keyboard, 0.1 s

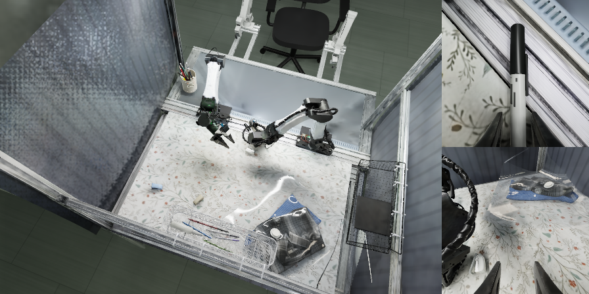R 49 1276 657, 70 34 -63, -67 2 -74, 38. L 198 1434 779, -28 82 50, 87 -1 50, 29. Camera 1448, 0 89 45, 100 0 0

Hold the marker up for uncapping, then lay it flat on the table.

L> x19
